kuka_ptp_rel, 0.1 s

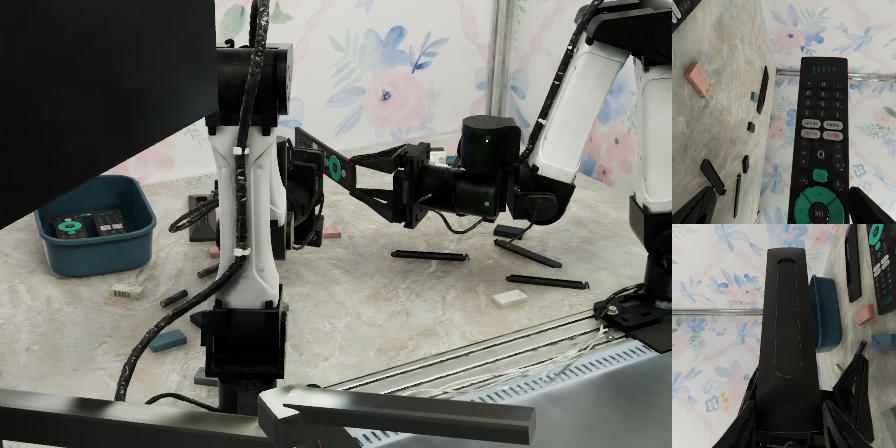R joints 62 97 25 72 25 89, 255 25 159, 79 61 -2, 0 -3 -100, 43. L joints -29 91 18 66 20 -89, 306 66 134, 64 -76 -12, 11 -7 99, 84. Camera -829 658 639, 80 -44 -40, -48 -88 1

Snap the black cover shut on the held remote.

R: PTP_REL {A1 -0.15, A2 -0.01, A3 -0.04, A4 0.11, A5 -0.40, A6 0.01}
R: GRIP(32.4)
L: PTP_REL {A1 -0.43, A2 0.80, A3 0.61, A4 -0.19, A5 -0.48, A6 0.05}
L: GRIP(83.9)
